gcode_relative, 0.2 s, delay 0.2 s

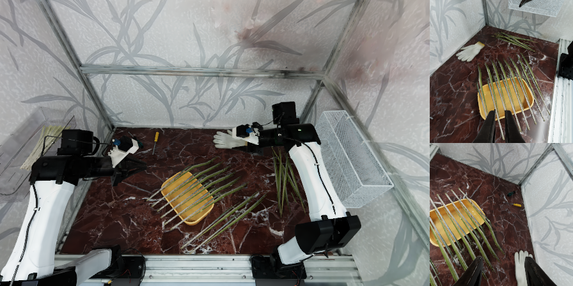R 336 -129 370, 29 81 -51, 90 -4 44, 45. L 240 183 352, 37 -78 -50, -90 -43 0, 12. Camera -109 -39 895, 64 -2 -77, 0 -100 3

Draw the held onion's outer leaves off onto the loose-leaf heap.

T1 G91 G1 X0.3 Y-0.1 Z0.1
T2 G91 G1 X2.9 Y10.6 Z-47.5 A8.7 B5.8 C5.5 S20.5
